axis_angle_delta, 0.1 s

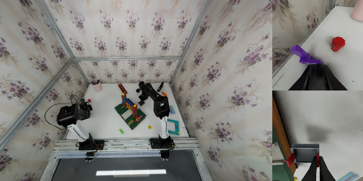R 406 -163 85, 8 2 -100, 63 -77 4, 4. L 381 483 14, 69 48 -54, 51 -85 -10, 28. Camera -128 -71 883, 65 -1 -76, -2 -100 0

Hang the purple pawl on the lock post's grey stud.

right position: -0.9 1.5 -0.2; rotation: 0.62 0.43 0.65 2.4; gripper: 0.0
left position: 0.0 0.0 0.0; gripper: 2.8
